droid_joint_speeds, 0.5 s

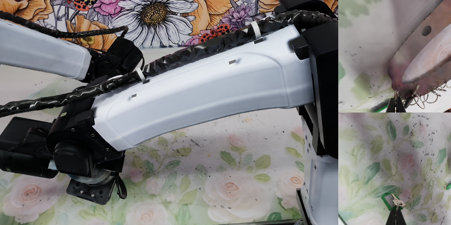R joints 82 109 84 -53 24 8, 125 81 95, 44 12 -89, 86 -35 38, 3. L joints -38 112 71 -24 6 -112, 343 21 28, 27 -33 -91, 91 -22 35, 3. Camera -137 -39 512, 71 -3 -71, -6 -100 -2

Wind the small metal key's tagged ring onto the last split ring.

[-0.19, -0.42, -0.50, 0.16, -0.04, -0.21, 1.00, -0.01, -0.01, 0.17, -0.26, -0.04, 0.01, 1.00]
